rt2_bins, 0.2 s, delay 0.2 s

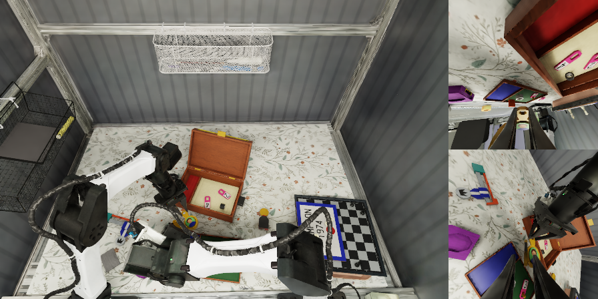R 175 108 151, 77 21 -61, 61 -54 58, 29. L 270 86 88, -30 -37 -88, 57 -81 14, 19. Camera -122 -49 882, 63 -1 -77, -2 -100 0

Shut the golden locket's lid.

0 130 128 126 129 128 128 182 128 128 128 128 128 128 255
